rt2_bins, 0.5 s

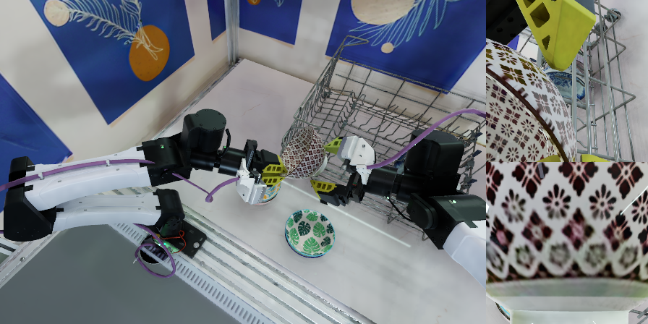R 227 19 253, 1 94 -33, 95 10 29, 75. L 180 85 235, 44 -86 -25, -53 -3 -85, 5. Camera -119 -10 707, 48 31 -82, 54 -84 -1

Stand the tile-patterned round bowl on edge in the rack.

0 128 128 128 128 129 128 60 128 128 128 128 128 128 255
